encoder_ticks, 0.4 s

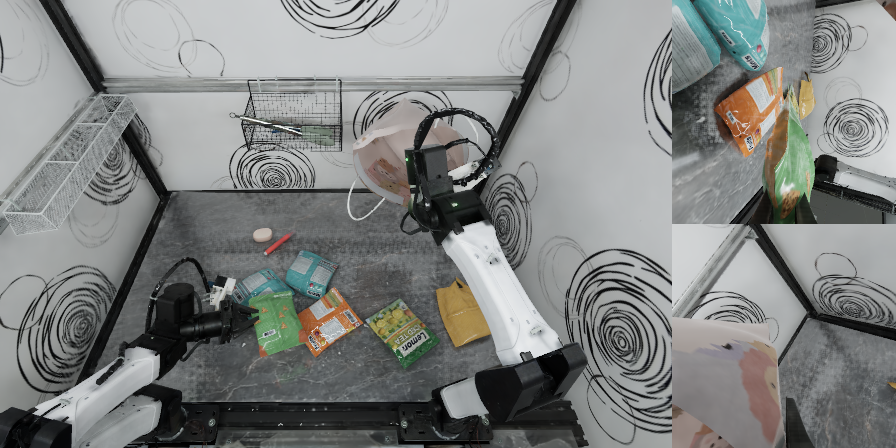R joints 17 82 95 -48 43 63, 388 -302 387, 77 -48 -43, -64 -54 -55, 3. L joints -14 55 13 9 52 -58, 203 123 131, 32 -89 -33, 3 -34 94, 10. Camera -128 -61 879, 64 0 -77, -1 -100 0
2241,2984,3125,1502,2542,2769,3,1890,2673,2192,2155,2636,1389,10

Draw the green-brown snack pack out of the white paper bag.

2202,3056,3243,1271,2447,2886,1,2043,2979,2321,1900,2865,1904,10
